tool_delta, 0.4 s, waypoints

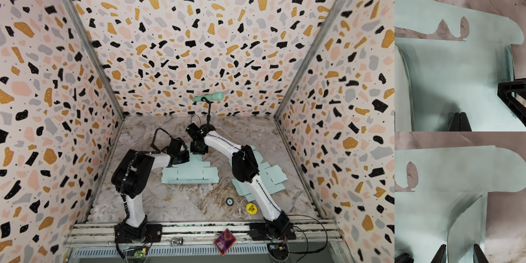R 20 842 545, -9 98 18, 100 9 1, 26. L -46 852 518, 41 78 47, 89 -45 -4, 0. Camera 868, 2 76 65, 100 -2 0

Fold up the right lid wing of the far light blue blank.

R499523499475501497474 L493494503501497498500
